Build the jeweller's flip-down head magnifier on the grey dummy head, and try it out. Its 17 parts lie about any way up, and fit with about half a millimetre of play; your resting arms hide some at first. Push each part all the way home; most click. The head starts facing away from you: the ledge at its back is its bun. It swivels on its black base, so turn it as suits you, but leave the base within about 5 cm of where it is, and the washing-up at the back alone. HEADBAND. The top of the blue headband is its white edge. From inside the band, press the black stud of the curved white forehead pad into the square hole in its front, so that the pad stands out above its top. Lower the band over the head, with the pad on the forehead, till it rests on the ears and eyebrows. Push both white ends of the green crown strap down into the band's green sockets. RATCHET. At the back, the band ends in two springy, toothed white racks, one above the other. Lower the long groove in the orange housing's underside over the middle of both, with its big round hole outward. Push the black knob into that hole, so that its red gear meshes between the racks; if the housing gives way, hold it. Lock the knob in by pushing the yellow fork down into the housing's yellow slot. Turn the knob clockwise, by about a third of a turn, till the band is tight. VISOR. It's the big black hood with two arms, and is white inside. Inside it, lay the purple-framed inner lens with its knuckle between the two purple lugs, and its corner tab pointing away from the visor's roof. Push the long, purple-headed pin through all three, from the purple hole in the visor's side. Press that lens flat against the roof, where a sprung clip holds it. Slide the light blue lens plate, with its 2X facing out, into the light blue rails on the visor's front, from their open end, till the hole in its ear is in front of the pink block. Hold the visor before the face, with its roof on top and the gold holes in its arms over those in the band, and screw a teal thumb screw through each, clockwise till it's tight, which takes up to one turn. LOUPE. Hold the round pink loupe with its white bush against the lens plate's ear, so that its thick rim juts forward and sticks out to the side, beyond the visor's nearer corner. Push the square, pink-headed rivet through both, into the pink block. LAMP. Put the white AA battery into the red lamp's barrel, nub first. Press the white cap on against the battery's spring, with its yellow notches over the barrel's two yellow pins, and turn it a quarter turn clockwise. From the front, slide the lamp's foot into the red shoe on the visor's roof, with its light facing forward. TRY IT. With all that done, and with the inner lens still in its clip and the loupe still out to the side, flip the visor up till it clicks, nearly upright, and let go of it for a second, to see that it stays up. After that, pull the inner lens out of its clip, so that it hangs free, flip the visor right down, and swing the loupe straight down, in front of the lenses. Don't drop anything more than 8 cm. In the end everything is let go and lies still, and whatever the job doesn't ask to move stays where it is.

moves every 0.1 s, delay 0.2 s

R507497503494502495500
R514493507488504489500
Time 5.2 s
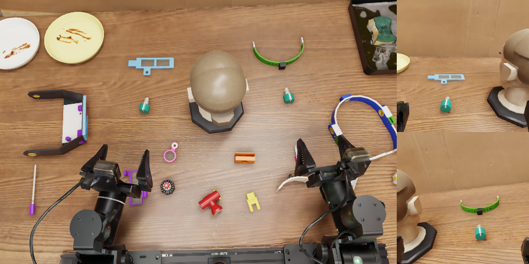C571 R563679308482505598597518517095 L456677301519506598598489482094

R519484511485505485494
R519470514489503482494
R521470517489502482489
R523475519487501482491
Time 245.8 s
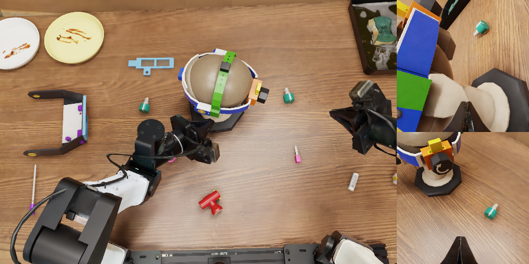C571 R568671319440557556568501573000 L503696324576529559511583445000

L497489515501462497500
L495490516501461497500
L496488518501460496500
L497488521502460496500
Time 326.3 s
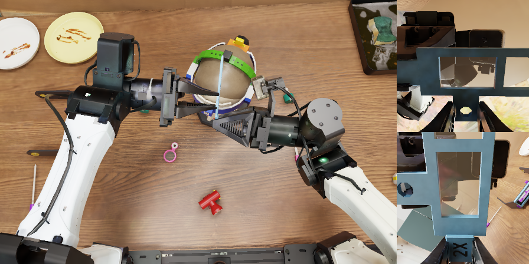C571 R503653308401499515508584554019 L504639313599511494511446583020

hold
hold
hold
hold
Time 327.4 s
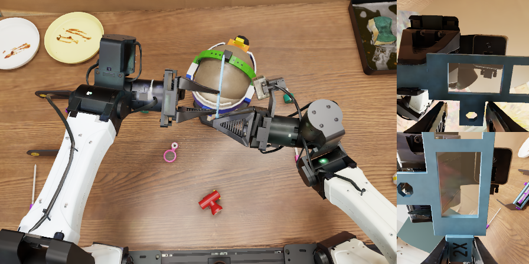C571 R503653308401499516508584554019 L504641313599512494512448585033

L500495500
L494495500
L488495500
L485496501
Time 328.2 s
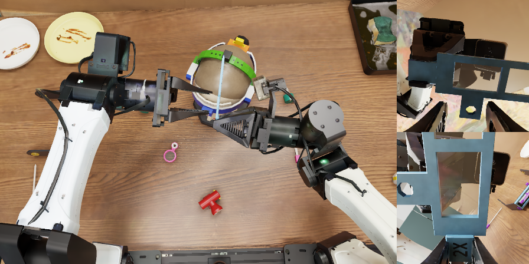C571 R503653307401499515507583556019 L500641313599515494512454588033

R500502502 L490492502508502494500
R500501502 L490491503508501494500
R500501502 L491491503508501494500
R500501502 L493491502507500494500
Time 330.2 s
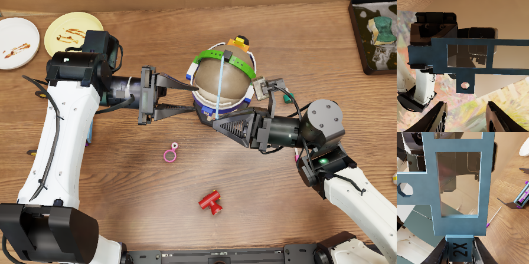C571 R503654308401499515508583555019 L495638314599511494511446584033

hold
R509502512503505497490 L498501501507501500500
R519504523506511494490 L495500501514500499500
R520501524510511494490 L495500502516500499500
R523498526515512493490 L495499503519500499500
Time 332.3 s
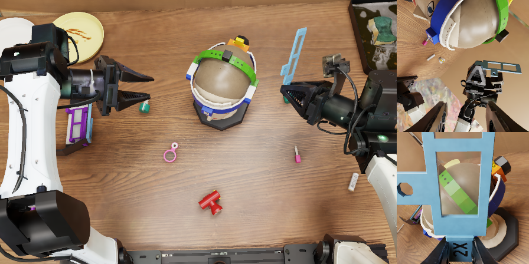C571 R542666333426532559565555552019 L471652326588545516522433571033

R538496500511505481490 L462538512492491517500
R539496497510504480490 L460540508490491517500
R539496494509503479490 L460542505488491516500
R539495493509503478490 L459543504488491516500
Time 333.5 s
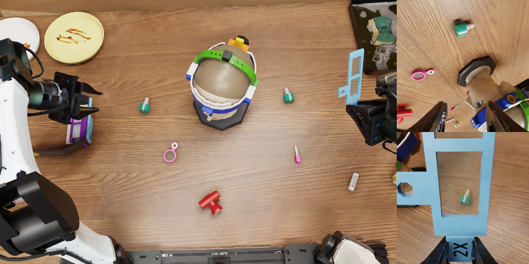C571 R581672323459562567590515541019 L436677330552581526520459589033

R497476508496508490490 L456539486486490515500
R490473514496510494490 L456539484485490515495
R487471518497511495490 L457538482485491514495
R484470521497511496490 L457538481485491514500
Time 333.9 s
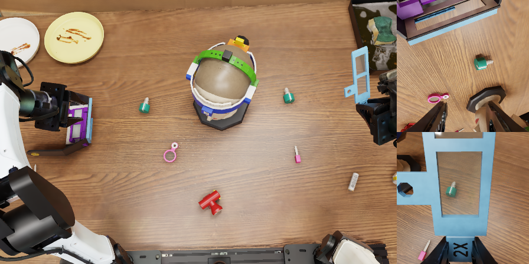C571 R583667323470569566592502540019 L424685327539589524515469594032

R492481515497510498490 L468530485487493511500
R490486515498507499490 L469530482487493511500
R484486517499504498490 L467532480487493511500
R476480522500500498490 L462536476485491512500
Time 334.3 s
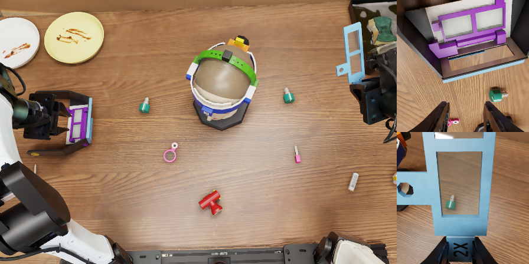C571 R577658329477571567594498534019 L413692323527594519509478597029

R484484515 L470529480487493510500
R482486515501500498490 L473532479487494509500
R476487516501498498490 L473537478487494510500
R468484520502495498490 L470543474486493510500
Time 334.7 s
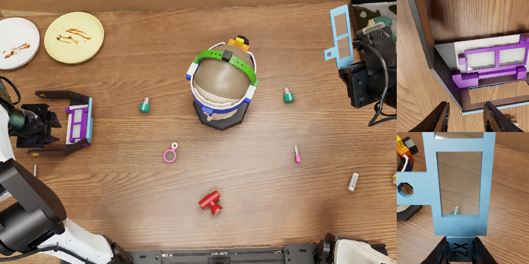C571 R570653335477571566593497536019 L405699318518597513502486599029

R479490514501498498490 L478535478487495507500
R478492512501497498490 L486522484489497505500
R473492513501495498490 L492513491492499504500
R464490517501493498490 L493511493494500503500
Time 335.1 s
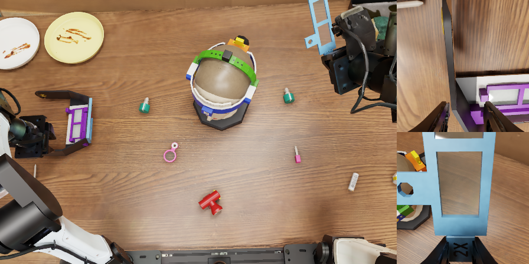C571 R561649341474571566591494541019 L399707313511599507497493600029

R474493511501495499490 L494510494494500503500
R474496510500495499490 L495510494494500502500
R470496510501494499490 L496509495495500502500
R460496512501492498490 L497506497497501501500
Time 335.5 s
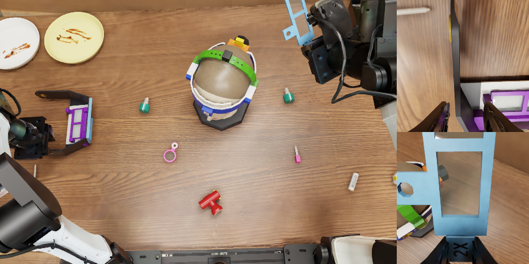C571 R551647345470571564587493549019 L398708312509599505496495600029

R472498508500494499490 L498502498
R472499507500494498490
R469500507500494498490
R458501507500491498490
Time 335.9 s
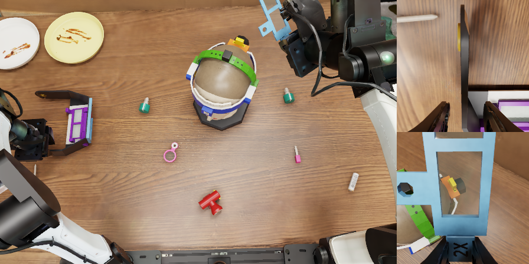C571 R540646348465571561582492556019 L397710311508600502496499600029

R471503504499494499490
R472505503499494499490
R468505502499493498490
R458506502499491498490
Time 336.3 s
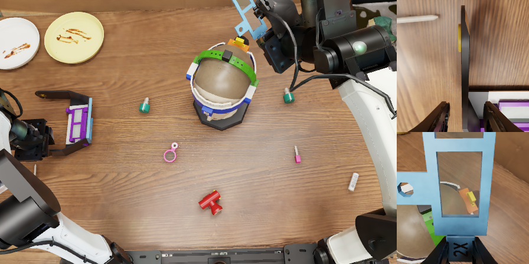C571 R529647350461572558577491563019 L397710311508600501496499600029

R469506501499493498490
R471508500499494498490
R468509498499493498490
R459511497498491498490
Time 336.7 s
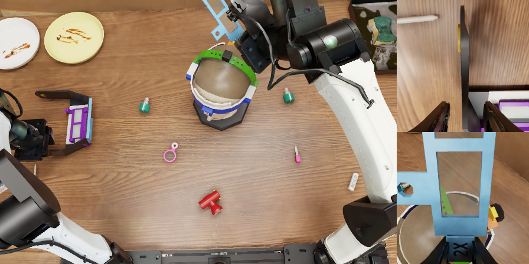C571 R517649350457574552571491570019 L397710311508600501497499600029

R470510497498493498490
R472512496498494498490
R470512494498494497490
R461514492498492497490
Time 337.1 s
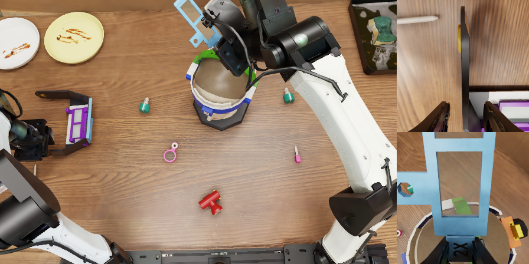C571 R506653349455576547565492576019 L397710311508600501497499600029

R471513494498494498490
R474516493497495497490
R472516491497495497490
R464519488497493497490
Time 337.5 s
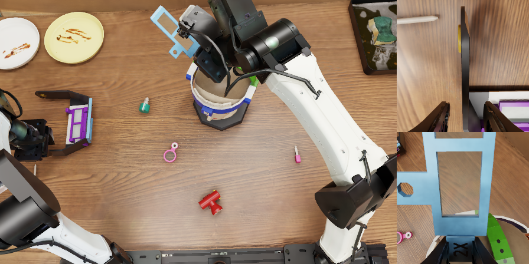C571 R496656347453578541558493581019 L397710311508600501497499600029

R473516490497495498490
R475518489496496497490
R475518487496496497490
R468522484495495496490
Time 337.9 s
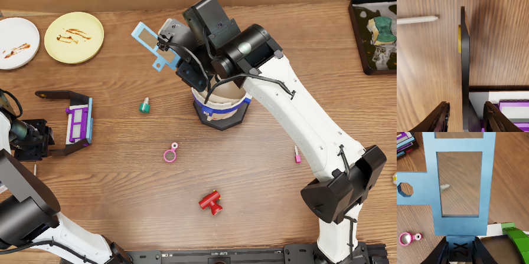C571 R487662343452581535552494585019 L397710311508600501497499600029

R475518487496496497490
R477520487496497497490
R478521485496497496490
R473525480495497495490
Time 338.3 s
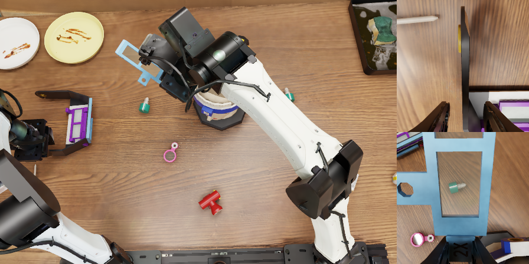C571 R478668338454584528547497588019 L397710311508600501497499600029

R478521484496497496490
R480523484495498495490
R482523483495499495490
R478527479495499494490
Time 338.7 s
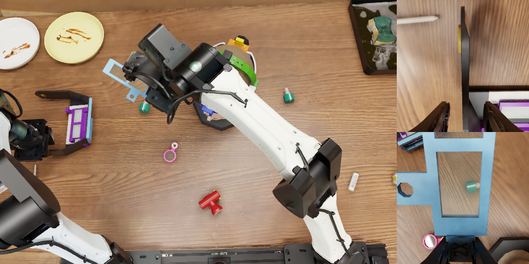C571 R471675332457588521542499591019 L397710311508600501497499600029

R483522482496499495490
R484524481496499494490
R486525480496500494490
R484529476495500493490
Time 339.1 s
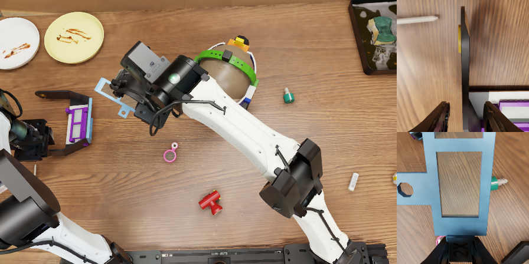C571 R465682325461591515540502592019 L397710311508600501497499600029

R488525481496500494490
R490527480495501492490
R492528479496502491490
R490532474495502490490
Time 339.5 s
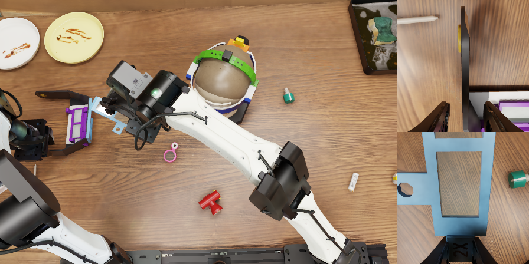C571 R461690318467594509538505592019 L397710311508600501497499600029

R492525479497502492490
R494526479497503492490
R498527478497504490490
R499533473496504487490
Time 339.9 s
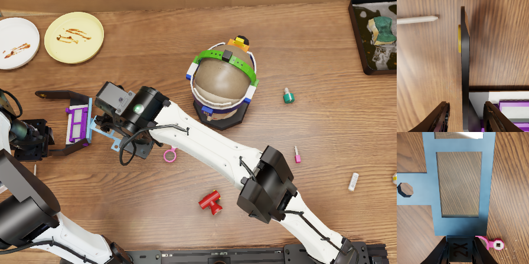C571 R459698311475597504539506592019 L397710311508600501497499600029

R498528479497503490490
R500528479498504490490
R504525480499505489490
R506527479499506487490
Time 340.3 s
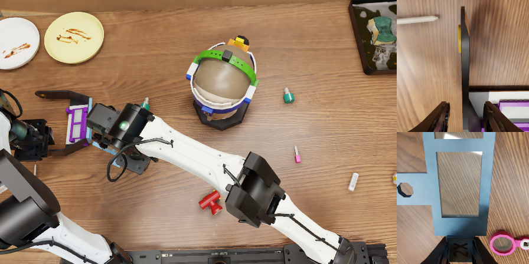C571 R458706302487599500541506591019 L397710311508600501497499600029

R505528480499505488490
R503526487500504492490
R502520494502503495490
R505519496501502496490
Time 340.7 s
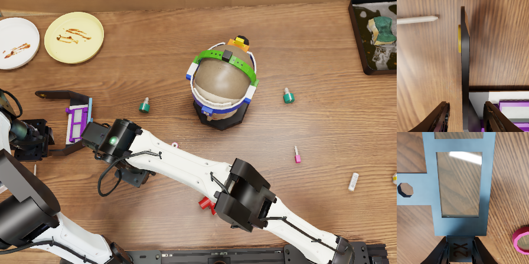C571 R459713295497600498545503589019 L397710311508600501497499600029

R506519496501501495490
R507518495500501496490
R505516496501500497490
R506517496500500496490
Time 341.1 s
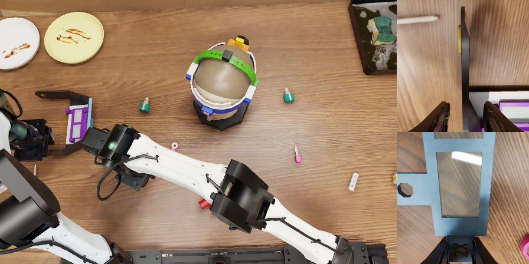C571 R459716295499600499547502588019 L397710311508600501497499600029

R505513496500500497490
R504514497
R505514496500500497490
R505511496500500497490
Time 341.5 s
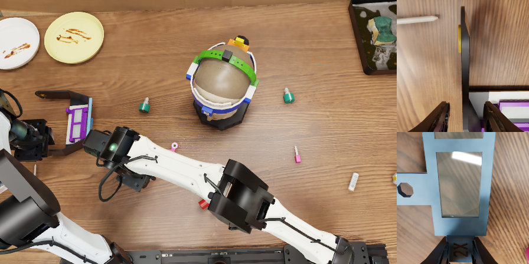C571 R459720295499600499548501588019 L397710311508600501497499600029

R505509496500500497490
R505509496500500497490
R505509496500500497490
R505509496500499497490
R504506497
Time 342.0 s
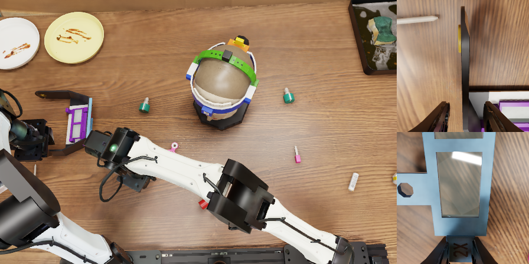C571 R459721295499600499548501588019 L397710311508600501497499600029

R502503498
R501502499
hold
hold
